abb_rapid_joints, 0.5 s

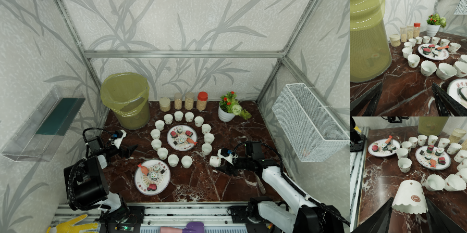R joints 5 60 28 -27 -48 -53, 213 -161 105, 28 77 -58, 95 -33 3, 61. L joints 28 87 30 15 62 39, 338 306 108, 69 -65 -31, -68 -73 0, 93. Camera -115 56 875, 63 0 -77, 0 -100 0
T_ROB_R: MoveAbsJ [5.1,60.4,27.7,-26.6,-47.7,-53.3], vmax, fine, tool0;
T_ROB_R: g_MoveTo 60.5;
T_ROB_L: MoveAbsJ [28.3,87.0,30.1,14.6,62.3,38.6], vmax, fine, tool0;
T_ROB_L: g_MoveTo 93.4;

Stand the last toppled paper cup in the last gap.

T_ROB_R: MoveAbsJ [23.5,74.9,49.5,-45.6,-21.0,-53.6], vmax, fine, tool0;
T_ROB_R: g_MoveTo 59.3;
T_ROB_L: g_MoveTo 93.8;
